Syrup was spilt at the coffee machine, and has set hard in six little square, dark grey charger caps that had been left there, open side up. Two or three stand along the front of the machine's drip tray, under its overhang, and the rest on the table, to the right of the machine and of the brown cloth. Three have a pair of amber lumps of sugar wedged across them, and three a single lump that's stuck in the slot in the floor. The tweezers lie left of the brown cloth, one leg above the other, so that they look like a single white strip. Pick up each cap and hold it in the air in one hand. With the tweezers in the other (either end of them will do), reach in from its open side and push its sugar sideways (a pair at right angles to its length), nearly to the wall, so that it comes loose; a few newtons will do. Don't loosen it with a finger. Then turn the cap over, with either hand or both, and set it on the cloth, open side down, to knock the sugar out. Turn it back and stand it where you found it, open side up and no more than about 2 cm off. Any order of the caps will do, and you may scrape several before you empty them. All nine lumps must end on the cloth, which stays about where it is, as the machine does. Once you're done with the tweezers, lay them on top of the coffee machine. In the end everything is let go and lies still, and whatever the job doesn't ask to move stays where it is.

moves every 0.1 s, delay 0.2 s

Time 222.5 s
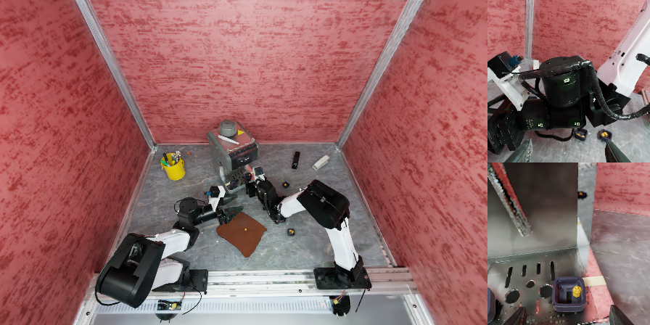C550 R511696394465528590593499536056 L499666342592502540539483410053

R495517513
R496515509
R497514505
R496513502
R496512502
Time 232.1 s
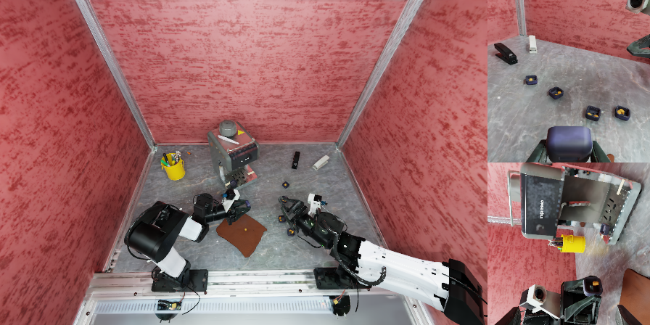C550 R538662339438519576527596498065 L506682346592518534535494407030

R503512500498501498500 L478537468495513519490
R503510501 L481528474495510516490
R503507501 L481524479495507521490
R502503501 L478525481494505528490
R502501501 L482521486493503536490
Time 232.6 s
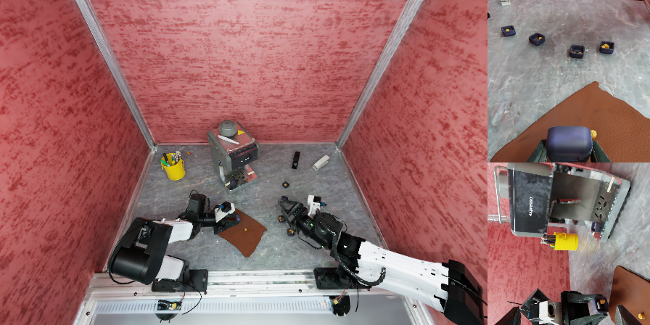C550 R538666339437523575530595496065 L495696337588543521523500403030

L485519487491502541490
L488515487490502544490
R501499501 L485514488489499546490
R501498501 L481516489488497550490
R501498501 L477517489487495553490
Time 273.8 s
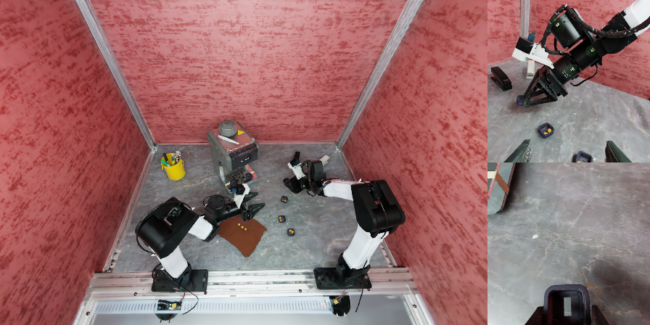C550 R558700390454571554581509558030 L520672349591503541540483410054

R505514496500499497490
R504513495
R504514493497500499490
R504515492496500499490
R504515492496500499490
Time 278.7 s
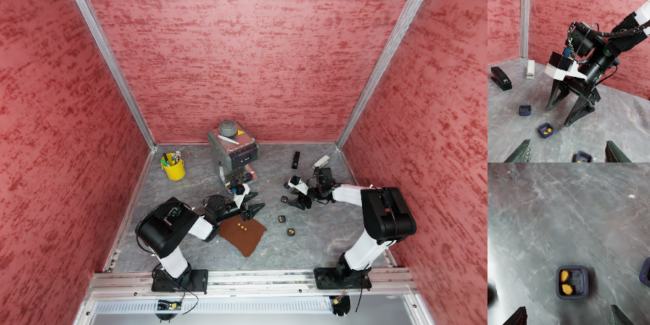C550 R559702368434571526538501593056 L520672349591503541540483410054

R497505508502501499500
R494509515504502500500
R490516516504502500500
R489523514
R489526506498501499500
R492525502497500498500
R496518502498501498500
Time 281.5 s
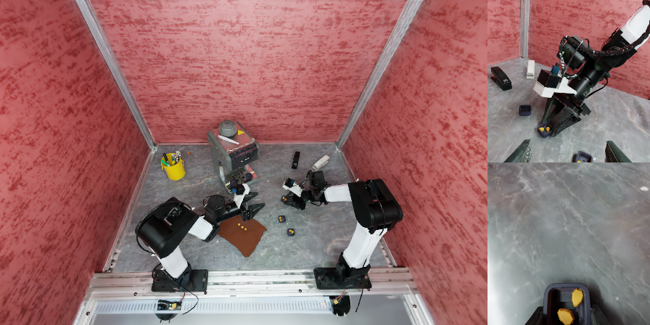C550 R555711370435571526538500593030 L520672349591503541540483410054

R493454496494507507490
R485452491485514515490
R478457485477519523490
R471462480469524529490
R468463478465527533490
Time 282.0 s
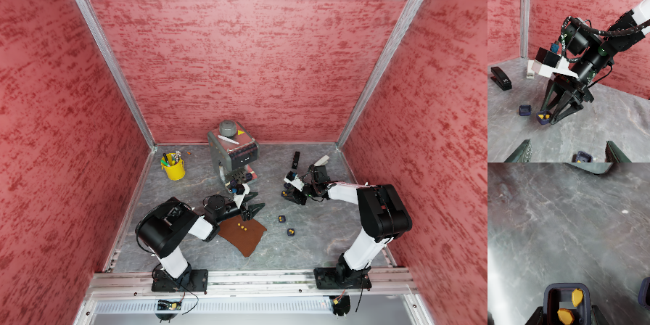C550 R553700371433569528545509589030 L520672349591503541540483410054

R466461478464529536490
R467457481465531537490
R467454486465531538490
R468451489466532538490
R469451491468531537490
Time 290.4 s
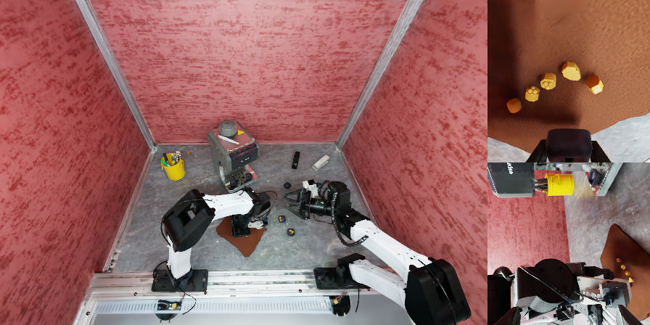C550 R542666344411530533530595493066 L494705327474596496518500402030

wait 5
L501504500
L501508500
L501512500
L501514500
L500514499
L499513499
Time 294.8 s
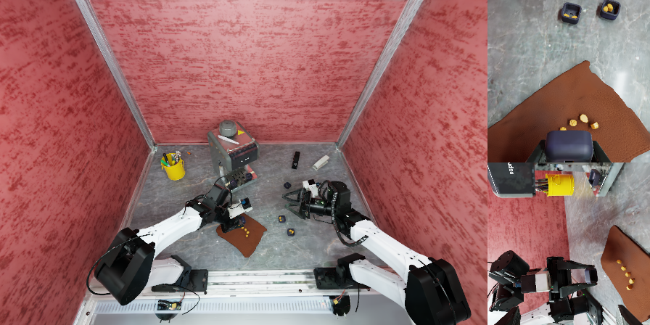C550 R542666344411530533530595494066 L502691334567573516530493405030

R467502502 L546436537515488444490
R457500503 L541437534514487447490
R464498506 L534438527514489453490
R475495508502504501500 L527439523514490459490
R489494508503505501500 L517443518514492467490
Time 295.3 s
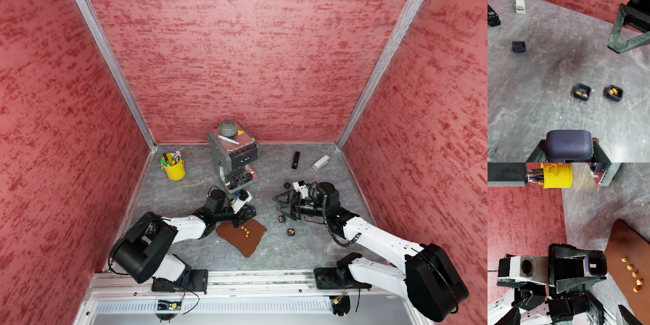C550 R532668342410532529531595493066 L515686343588537530538483409030

R495495506502504501500 L509448513514494475490
R498498503 L502454509513496483490
R498500501 L501465506511498488490
R498500500 L500476503508499492490
R498500499 L500480503507499494490
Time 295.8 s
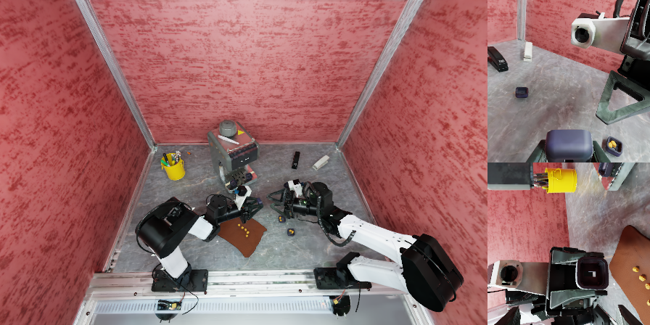C550 R528667345411531534530595494066 L520677348592511539540479411030

R498500499 L500485502506499496490
R498500499 L499489502505499497490
L500492501504499498490
L500495501
hold
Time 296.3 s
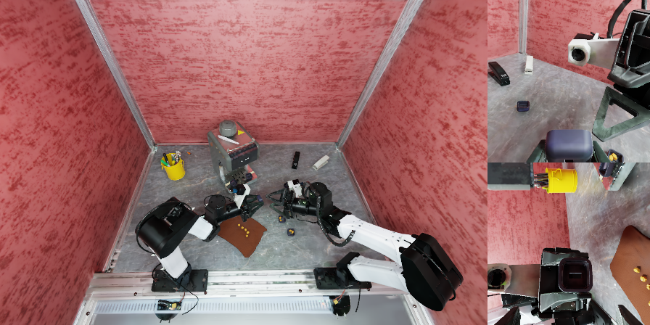C550 R527667345411531534530595494066 L520673349592504540540482410030

hold
hold
hold
R495501503
R489502507
R484503509
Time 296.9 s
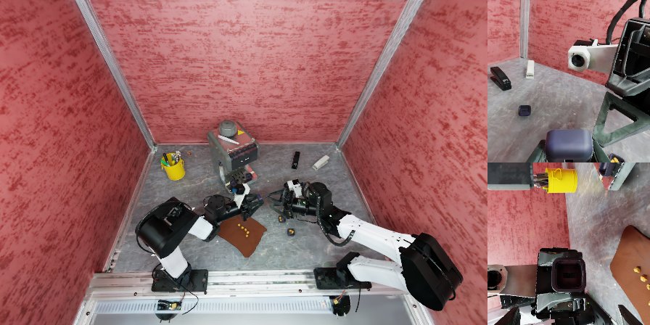C550 R527667345411531534530595494066 L520672349591503540540483410030

R483504510
R486503509
R489503508
R494500506502502501494
R498498504502501501494
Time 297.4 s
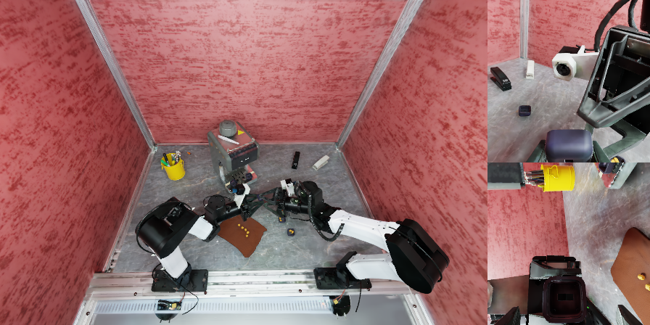C550 R521670347411532532531595493066 L520672349591503540540483410030

R500497503
R501498502
hold
hold
R500500500500501500486
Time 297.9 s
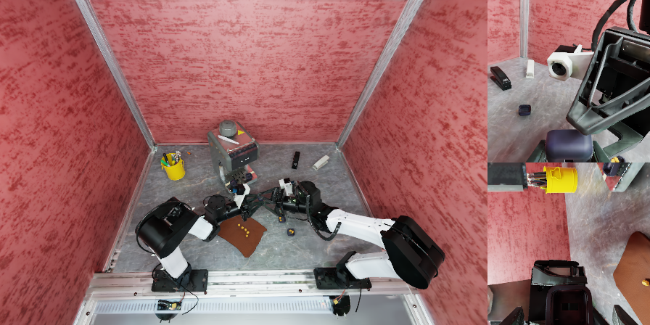C550 R519670348411531533530595494061 L520672349591503540540483410030

R500501500500500500486
R500501500500500500492
hold
hold
hold
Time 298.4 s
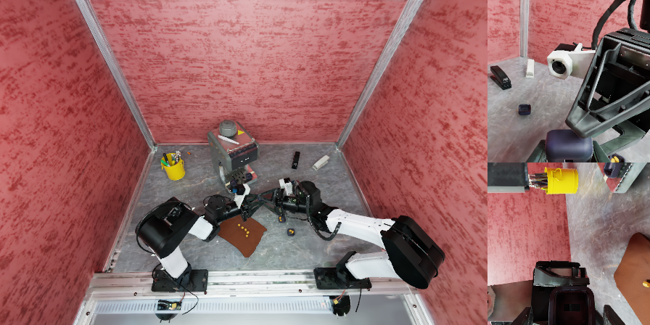C550 R519670348411530534530595494047 L520672349591503540540483410030

R500501499499500500474
R501501499499500500474
R500501499500500500486
R500499499500500500492
R500499499500500500492
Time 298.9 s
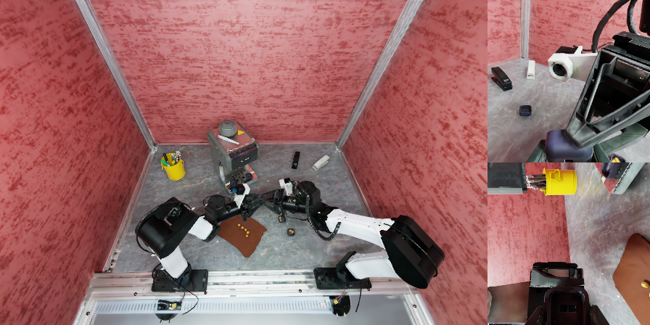C550 R519670348411531534531595494030 L520672349591503541541483410030

R501499500500500500492
L500501499499501500525
L500501499499501500525
R506500505500502500490 L500500500499501500517
R511499511500505500490
R518502516503504498490 L491496498
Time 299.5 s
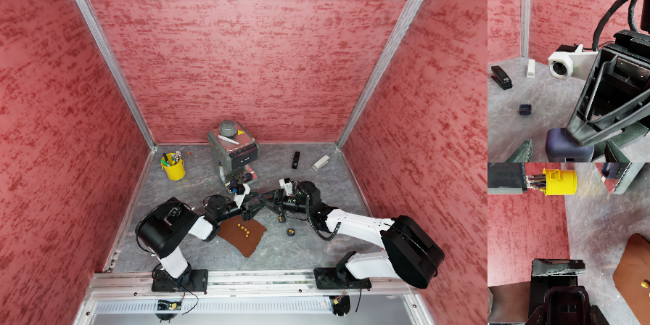C550 R520670348411531534531595494030 L520672349591503541541483410053

R522505520505503496490 L482493496
R524513517513494489490 L478492494
R523520513519486482490 L477495493
R524529510525477475490 L487500494
R526533508529472471490 L493504495
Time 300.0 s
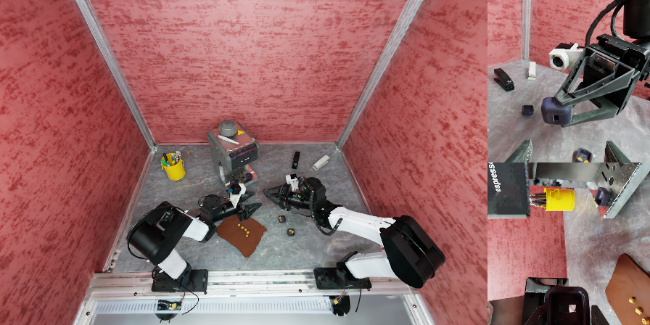C550 R527671356414532540534594499030 L516669348591502541540484410053

R527536506532469469490 L498505496
R528539503532467468490 L498505498
R528540501532466467490 L497505498
R530540501532465467490 L497504498
R531540501531465467490 L497503499
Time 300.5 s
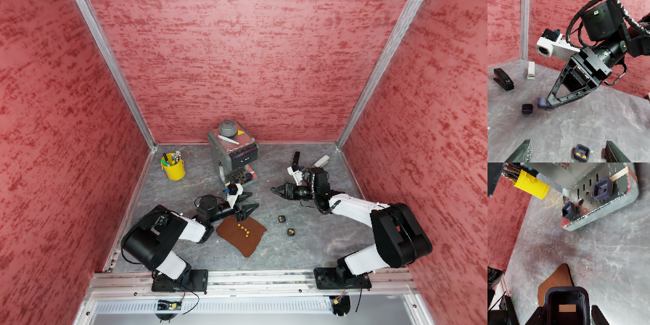C550 R538681364418547533557570543030 L514669347592502539539483410053

R531541501530466467490
R529540500527469470490
R528538500525473472490
R523541499518479478490
R518544498513483483490
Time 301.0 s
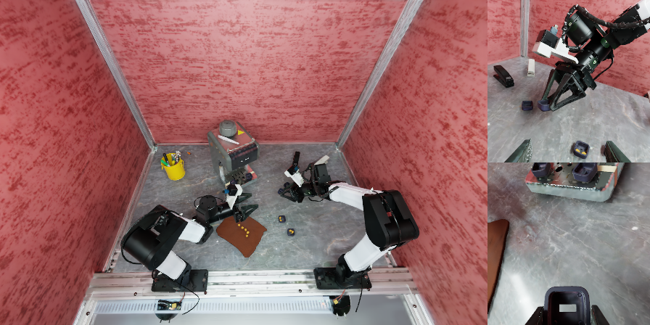C550 R549693370428563528551522583030 L513670347592503539539483410053

R512540497507489489490
R508534495503493493490
R505522493501496496490
R504514493
R503511492
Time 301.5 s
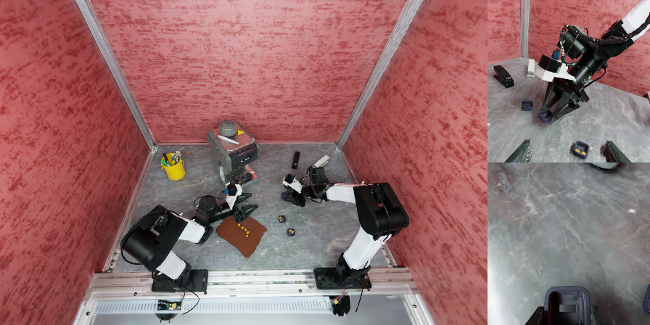C550 R553704371434570528539501592030 L513670346592503539539482410053

R503512491496499499490
R503512489495500500490
R503512489494500500490
R503511490495500500490
R502507493496500500490
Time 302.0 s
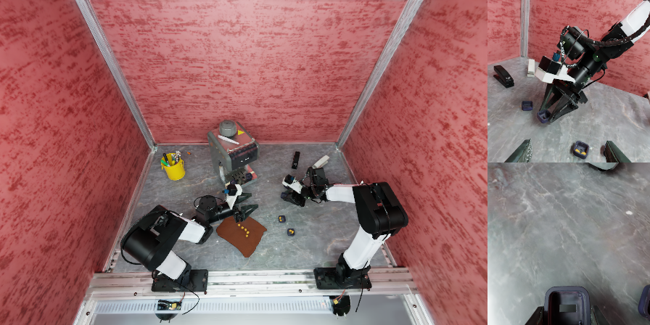C550 R553705372434570529538497593030 L513670347592503539539482410053

R501504494497500500490
R500502496
R500501497
hold
hold
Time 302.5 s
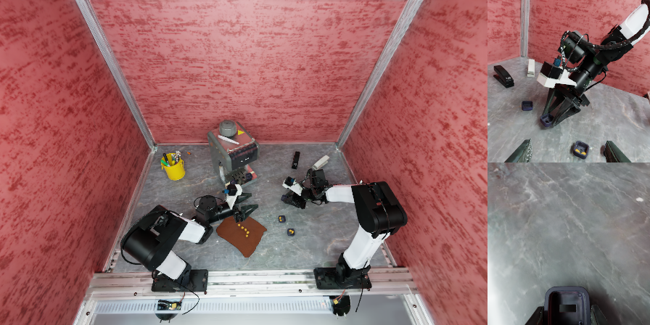C550 R554708370435571527538500592030 L513670347592503539539482410053

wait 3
R499502500
R499505500
R499507501
R499506502
R499503504
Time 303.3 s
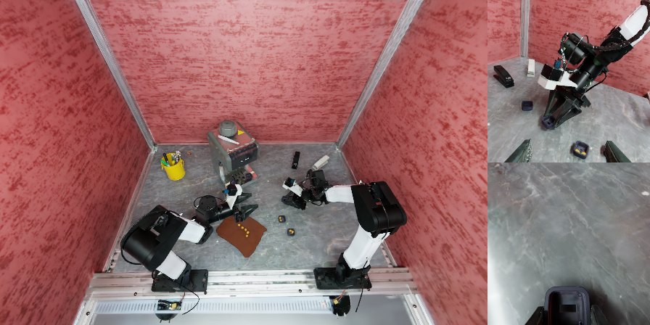C550 R555709369435572525538502592030 L513670347592503539539482410053

R499500505
R499500504
R499500504
R499500503502500500528
R499500503502500500528
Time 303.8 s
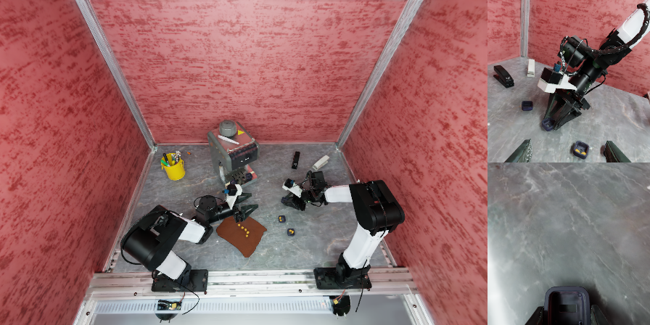C550 R554710369435572525538502593030 L513670347592503539539482410053

R499499503502500500520
R499499503
R499499503
hold
hold
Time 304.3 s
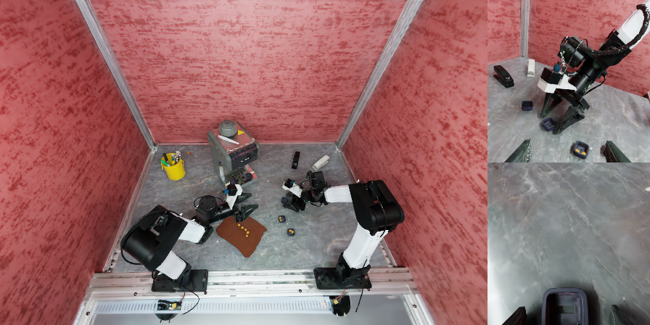C550 R554711369435571526538501593057 L513670347592503539539482410053

R501492500
R503484499
R506469497
R508454498
R506451499502503500500
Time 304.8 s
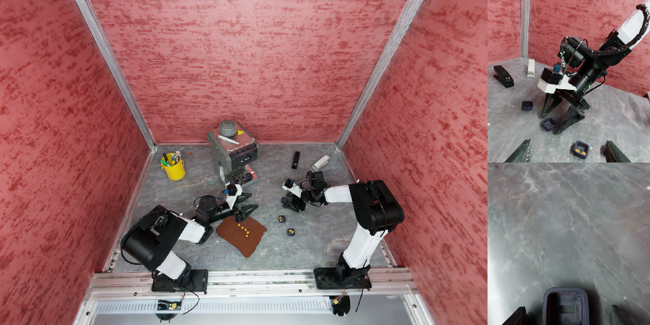C550 R555710368435572525538502593057 L513670347592503539539482410053

R503458495502506500500
R497479482499517500500
R494494474497529500500
R490504467497541500500
R490501475500550501500
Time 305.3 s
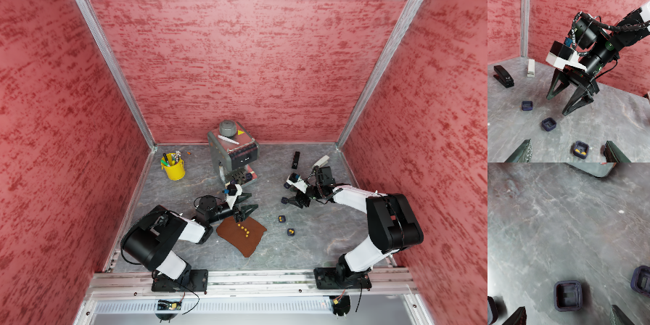C550 R556697365437571532545499589057 L513670347592503539539482410053

R493496484504557501500
R496493489506563502500
R501493491507565502500
R506494490508566503500
R513495492508561502500
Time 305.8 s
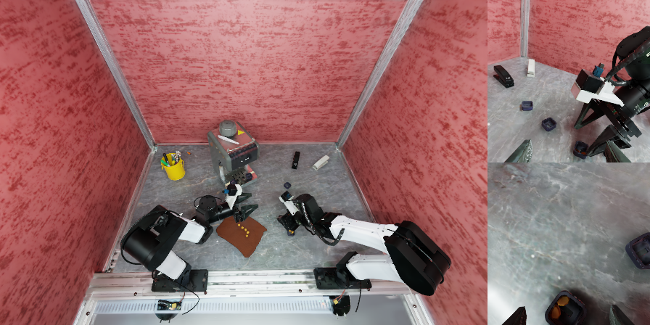C550 R547703346457576549575500566057 L513670347592503539539482410053

R514493495508556502500
R515488501509544502500
R515487503509534502500
R516488504508523500500
R513489505507515499500
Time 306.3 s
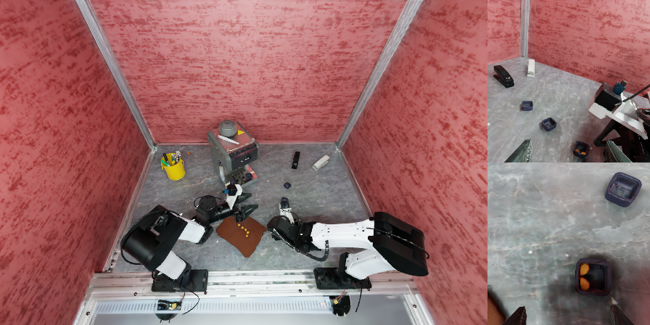C550 R543705338494576565599499511057 L513670347592503539539482410053

R509489506506509499500
R506488506506506499500
R503488507506504499500
R502488507506503499500
R502489506505502499500
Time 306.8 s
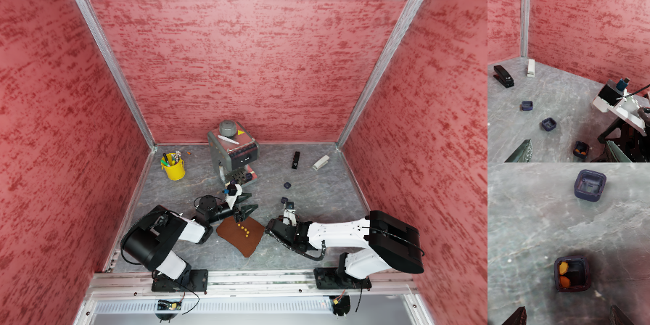C550 R546705338503575566600499496057 L513670347592503539539482410053

R501492504504502499500
R501495502
R500497501
hold
hold
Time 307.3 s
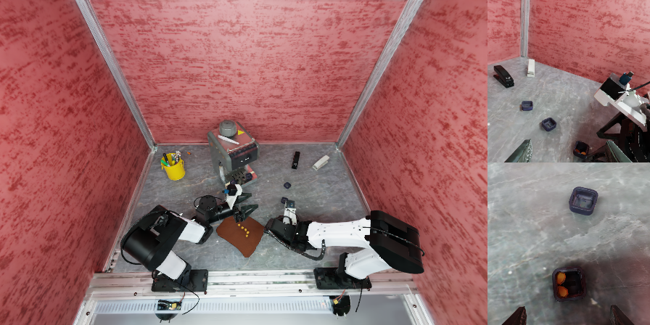C550 R546702340506571570600498493057 L513670347592503539539482410053

hold
R492503505501492503500
R484507511502485505500
R489515513501485504500
R494521513500489503500
R500523508498494501500
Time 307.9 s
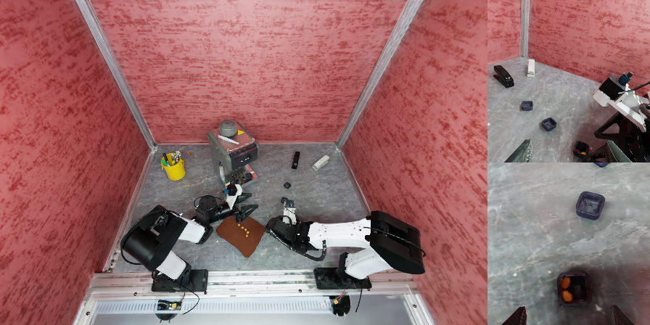C550 R545703341501570572600499499057 L513670347592503539539482410053

R504525503497497498500
R504519500497498498500
R502514499497498499500
R501510499497498500500
R501509498497498500500
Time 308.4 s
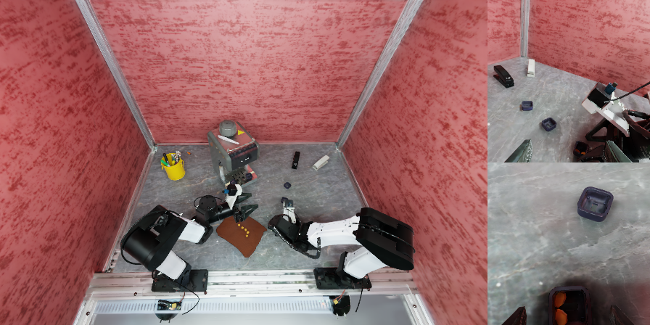C550 R546709344500570572600499502057 L513670347592503539539482410053

R501510497497498500500
R501510497497498500500
R501509497497498500500
R501505498
R499502499
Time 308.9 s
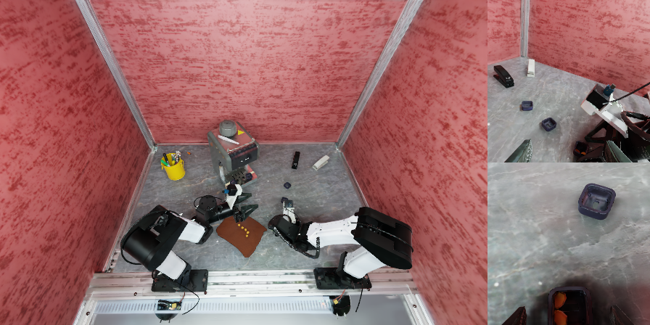C550 R546710344499570571600499502057 L513670347592503539539482410053

hold
hold
hold
hold
hold
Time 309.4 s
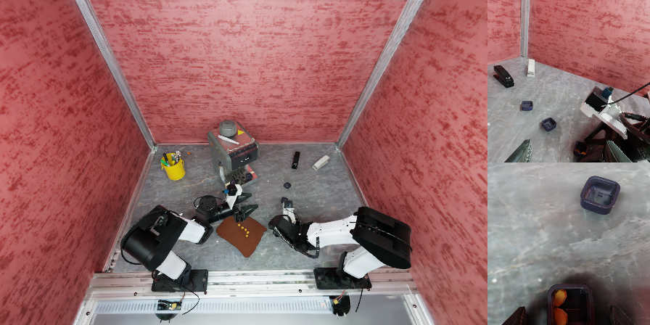C550 R546711344498571570600499504057 L513670347592503539539482410053

R501500500500500499464
R501500500500500499464
R501500500500500499480
R501500500500500499492
R501500500500500499492
R501500500500500499492
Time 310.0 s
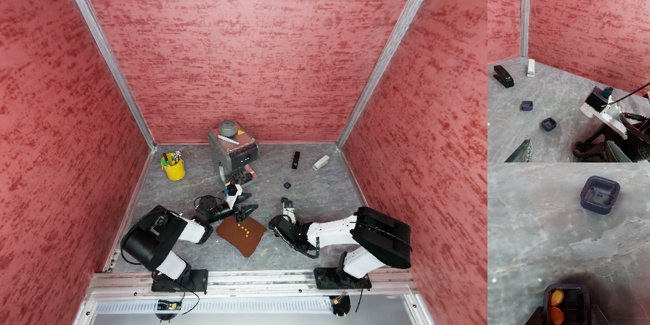C550 R546711344498571570600499504030 L513670347592503539539482410053

R501490500
R501481500
R497465503499500506490
R491452507499500514490
R483450512495498527490
R477455513491496537490
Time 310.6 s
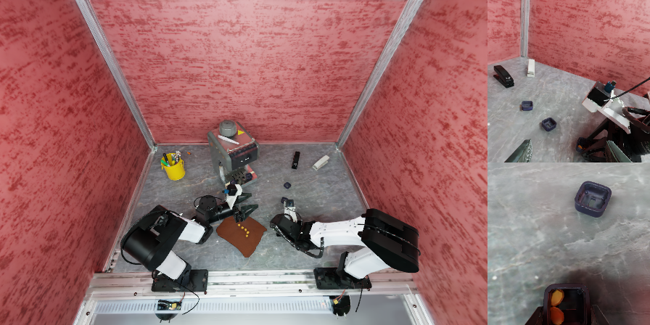C550 R547706344497572569600500504030 L513670347592503539539482410053

R472460513488493545490
R463458512487491551490
R455450513489490556490
R451443513490489560490
R451438513492489560490
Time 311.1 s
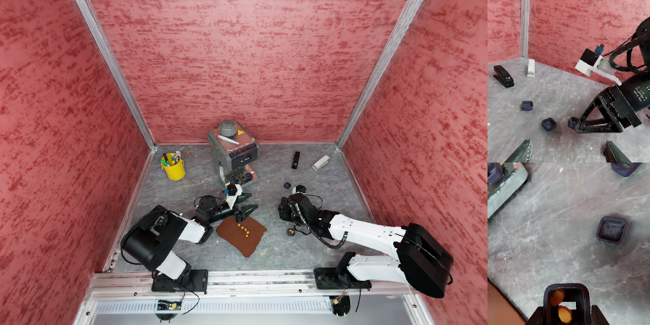C550 R545693350467573560590543497030 L513670347592503539539482410053

R452435513493490560490
R454442506494489551490 L509503502
R458449499496488543490 L518505504
R465459491499488530490 L522506506
R472468488501489521490 L524503509
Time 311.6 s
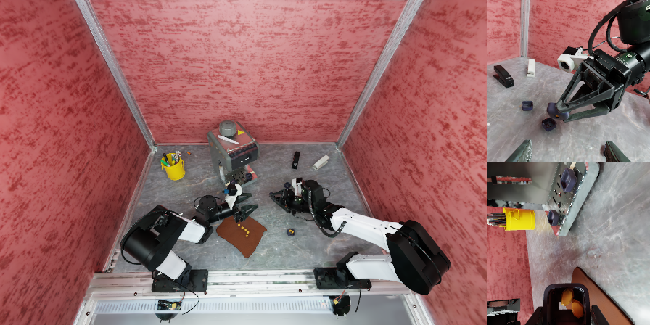C550 R532680356427548549549586489030 L514670346592504539539482410053

R480475489502491513490 L515497509503498498500
R486481492502493509490 L509495507503497498500
R491485494502495506490 L504495505502498499500
R492487496503496505490 L504496504
R493487496503497505490 L503497504
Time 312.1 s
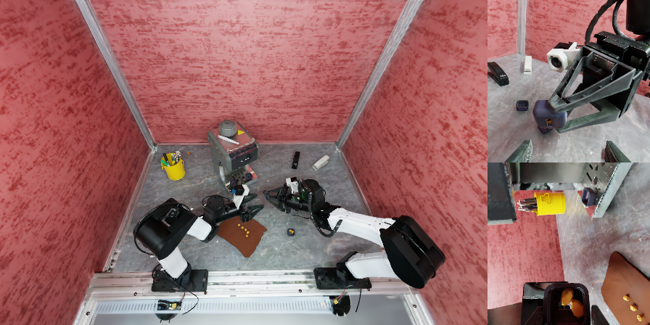C550 R526674354416535542534593489030 L519673348592505539539482410053

R493487497503497505490 L503497503
R494489497502497504490 L503497503
R497493498502498503490 L503499502
R498495499 L502501501
R499497500 L501502500
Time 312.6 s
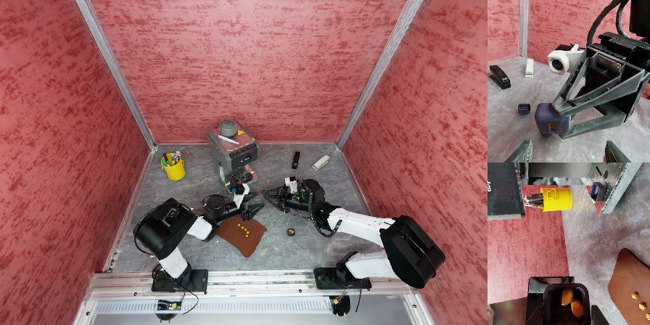C550 R525671353414532540531595491030 L520671349592503540540483410053

L500503500
hold
hold
hold
hold
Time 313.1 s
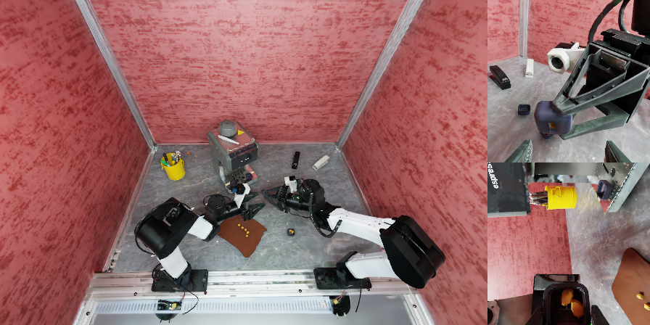C550 R524670353413530540529595492030 L520672349592504540540482410053

hold
R498502496500499499490
R494503492500498499490
R491503488500497499490
R491503487500496499490
R493501490
R494500493500498500490
R497500496
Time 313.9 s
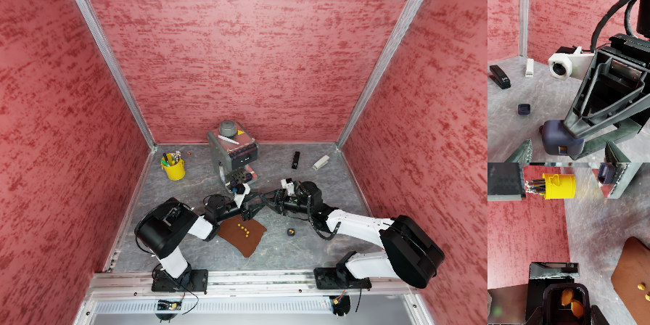C550 R521671349411531535530595493030 L520672349592504540540482410053

hold
L500500499501500500491
L500500499501500500491
L500500500501500500494
hold
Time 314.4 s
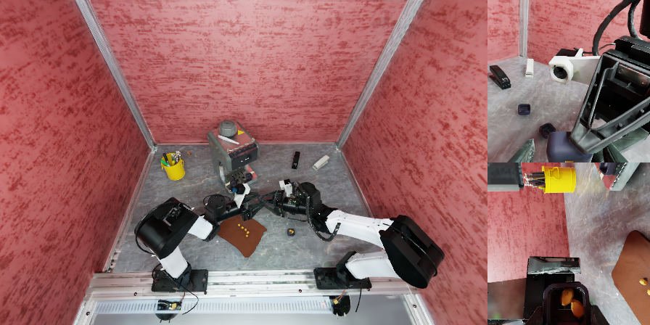C550 R520671347411531533530595493030 L520672349592503540540483410047

hold
R501498501
R500498501 L499500499500500500477
R500498500 L499500499499500500477
R500498500 L499500499499500500487
